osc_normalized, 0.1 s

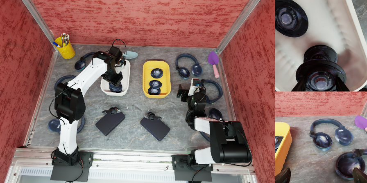R 394 -303 96, 94 -3 -34, -3 -100 1, 90. L 413 121 84, 7 -6 -100, -52 -85 1, 44. Camera -26 -18 901, 43 0 -90, 3 -100 1

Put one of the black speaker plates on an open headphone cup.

[0.000, 0.000, 0.000, 0.000, 0.000, 0.000, -1.00, 0.001, 0.072, 0.084, -0.013, -0.027, -0.014, 0.44]
